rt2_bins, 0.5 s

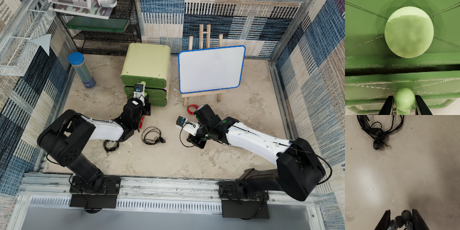R 205 -82 75, 19 44 -88, 92 -39 0, 27. L 380 132 115, 93 -13 -34, -14 -99 0, 24. Camera -144 -7 907, 48 1 -88, 3 -100 1

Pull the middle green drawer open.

0 177 194 197 163 136 151 188 65 136 126 128 129 128 200
